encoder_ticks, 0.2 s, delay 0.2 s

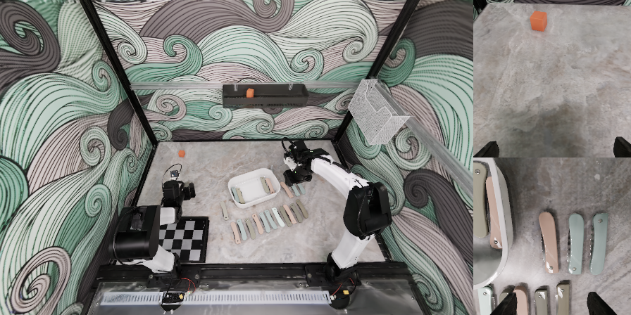R joints 16 103 82 -56 2 -2, 368 -203 112, 22 3 -97, 30 -95 4, 58. L joints 4 89 24 34 -3 -3, 379 332 63, 85 9 -52, 11 -99 1, 93. Camera -125 58 876, 64 0 -76, -1 -100 -1
2229,3215,2978,1406,2068,2028,58,2091,3064,2321,2432,2017,2017,93

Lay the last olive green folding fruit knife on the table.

2357,3265,3065,1358,2150,2186,58,2091,3064,2321,2432,2017,2017,93
